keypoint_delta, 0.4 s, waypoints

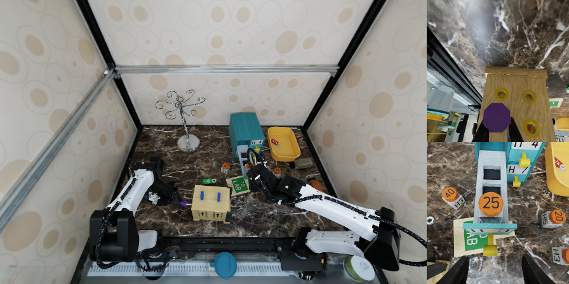R 197 702 389, -4 71 71, 100 -4 9, 56. L -147 763 299, 51 85 -14, 10 10 99, 17. Camera 883, 0 76 65, 100 -1 0

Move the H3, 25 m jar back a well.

R492458556507546436498547438 L500500500498499483502502517
